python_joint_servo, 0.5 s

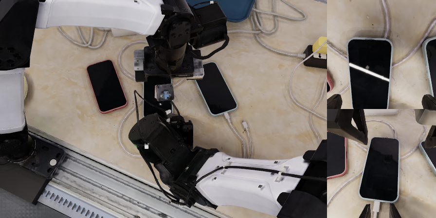R joints 76 93 34 15 33 31, 181 30 71, 69 45 -56, 52 -85 -4, 22. L joints -45 112 84 -62 -11 -73, 282 63 80, 16 11 -98, 46 -89 -3, 93. Camera -88 -94 702, 41 18 -89, 40 -91 0
right.servo_j([1.332, 1.626, 0.592, 0.259, 0.577, 0.541])
right.gripper.move(0.022)
left.servo_j([-0.788, 1.954, 1.471, -1.084, -0.188, -1.277])
left.gripper.move(0.093)

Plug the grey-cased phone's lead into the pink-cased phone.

right.servo_j([1.389, 1.723, 0.675, 0.152, 0.696, 0.656])
left.servo_j([-0.729, 1.884, 1.309, -0.920, -0.298, -1.194])
left.gripper.move(0.094)
